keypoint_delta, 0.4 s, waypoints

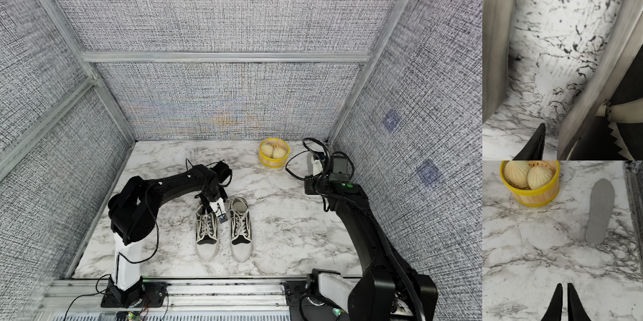R 274 623 405, -1 77 64, 100 1 1, 4. L -107 776 383, 7 100 4, -90 8 -42, 31. Camera 800, 0 77 64, 100 0 0

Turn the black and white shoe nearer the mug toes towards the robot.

R489499499505503495496503495 L501484500498501497506499502
